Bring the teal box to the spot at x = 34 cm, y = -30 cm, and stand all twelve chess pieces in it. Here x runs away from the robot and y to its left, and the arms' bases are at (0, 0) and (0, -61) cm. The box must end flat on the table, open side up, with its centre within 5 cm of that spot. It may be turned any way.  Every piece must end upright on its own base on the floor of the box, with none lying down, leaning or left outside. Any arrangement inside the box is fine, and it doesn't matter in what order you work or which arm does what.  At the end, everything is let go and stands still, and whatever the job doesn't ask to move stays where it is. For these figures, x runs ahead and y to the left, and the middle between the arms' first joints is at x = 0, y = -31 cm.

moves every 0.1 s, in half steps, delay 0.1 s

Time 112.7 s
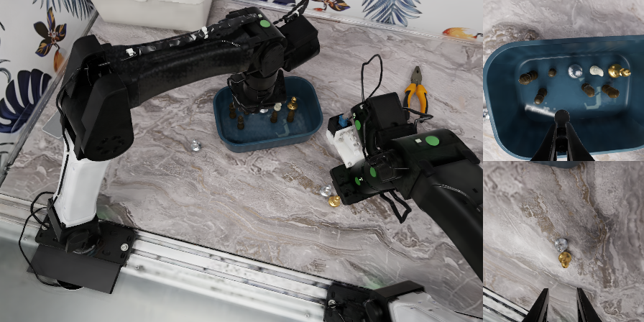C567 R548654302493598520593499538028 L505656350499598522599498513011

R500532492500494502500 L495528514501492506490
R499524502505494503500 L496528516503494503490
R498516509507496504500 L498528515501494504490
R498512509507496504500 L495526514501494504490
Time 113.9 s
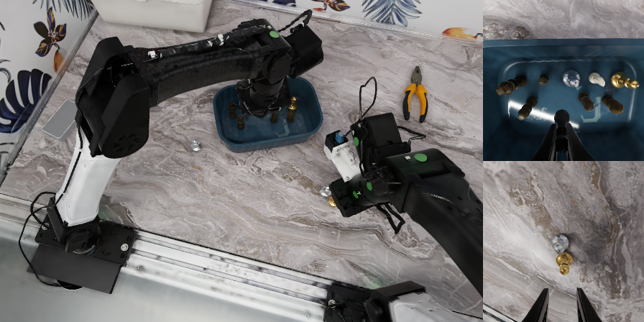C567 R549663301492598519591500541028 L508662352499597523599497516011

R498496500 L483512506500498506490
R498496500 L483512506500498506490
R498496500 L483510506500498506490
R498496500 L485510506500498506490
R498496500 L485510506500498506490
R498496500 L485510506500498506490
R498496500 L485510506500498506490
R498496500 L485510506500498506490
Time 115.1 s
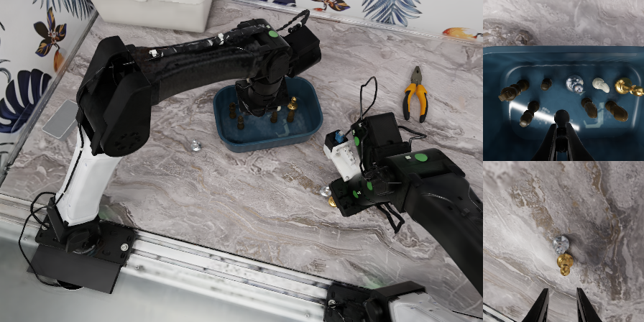C567 R548663301491598519591501541028 L507664353497597523598499518011

L495502495
L495502497
L497500497
L497500497
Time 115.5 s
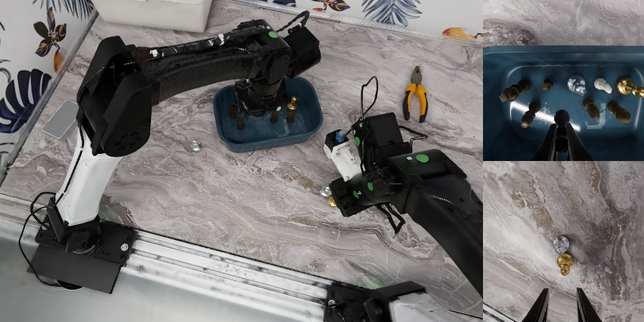C567 R548663301491598520591500541028 L506664353496597523598499518011

L497500497
L497500497
L497500497
L497500497
L497500497
R499520502 L498514499
R499536504 L500528498
R500546506 L500536500
R499542511 L505534503
R498528515 L510520506
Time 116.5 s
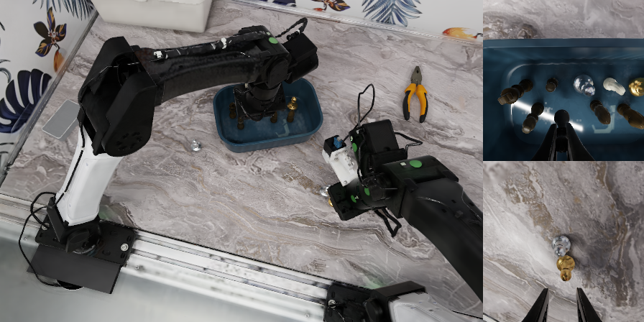C567 R548669301491598519591501541028 L505669352494598521598502518011

R498522515 L512514507503500495490
R497520513 L512512507503500495490
R498524509 L510514506
R500524506 L507516504
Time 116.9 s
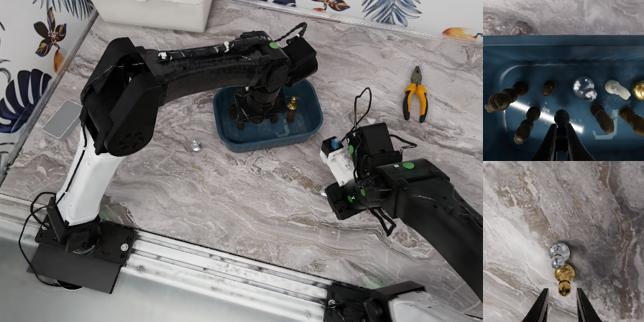C567 R548672302490597521591500541028 L505671353495597522598501518011

R500524506 L505516505
R500522506 L507516504
R499520504 L507512504
R499514504 L505508505
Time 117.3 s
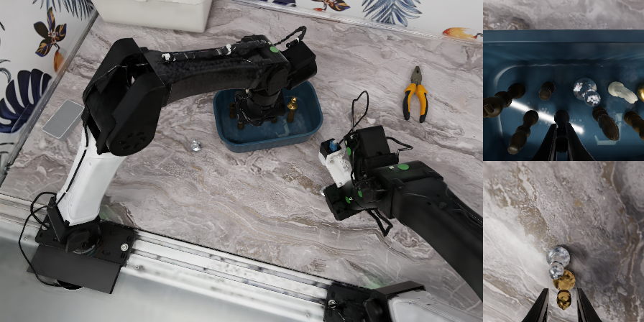C567 R548674302490597521591500541028 L506673353495598522598501518011

R499510502 L505504503
R500506502 L505502503
R500508500 L505500503
R500508498 L505500503
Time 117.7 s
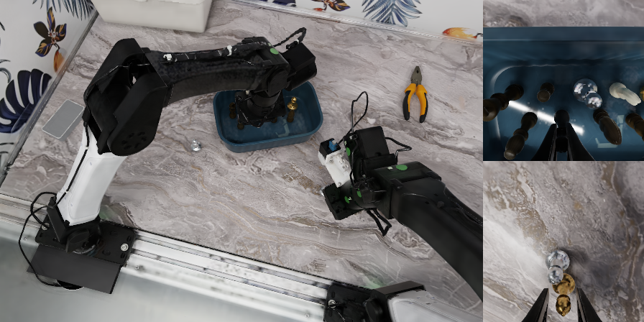C567 R548675303490597521591500541028 L506674353495597522598501518011

R500508498 L505500503
R500508498 L505500503
R501508498 L503500503
R501508498
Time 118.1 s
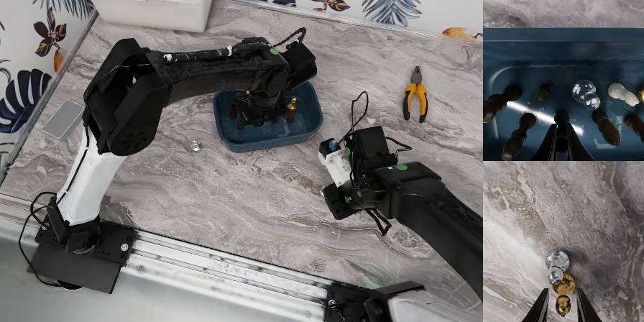C567 R548675303490597522591500541028 L506674353495597522598501518011

R501508498
R500508498
R500508498
R500506498
hold
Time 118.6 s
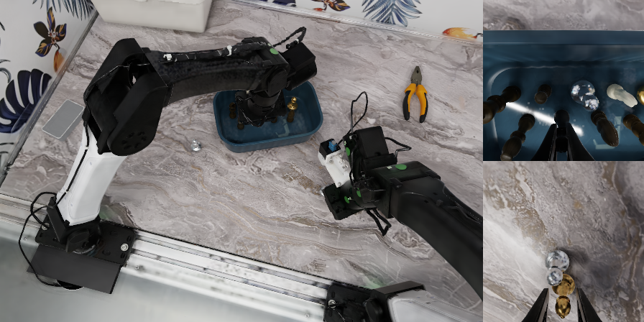C567 R548675303490597521591500541028 L506674353496597522598500518011

hold
hold
hold
hold
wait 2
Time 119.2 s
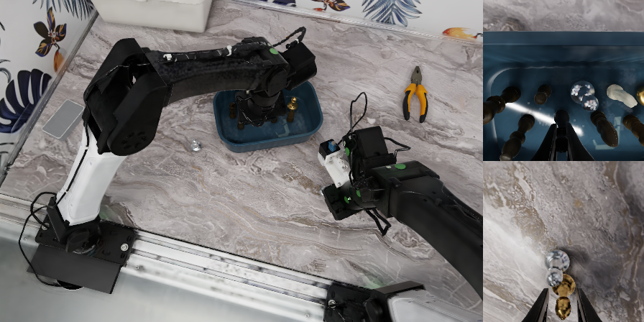C567 R548676303491598520591500541028 L506674353496597522598500518011

hold
hold
R500500500500498500472 L501500498500500500514
R500500500500498500472 L500500498500500500514
R500500500500500500488 L500500498500500500511
